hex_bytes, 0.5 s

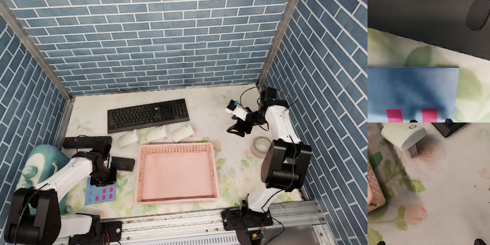R 209 744 500, -61 75 28, 42 0 91, 73. L -339 881 285, 0 100 0, 99 0 16, 23. Camera 904, -1 82 57, 100 1 0

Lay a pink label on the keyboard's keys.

8008008008008008003488007FA845806810800BD2
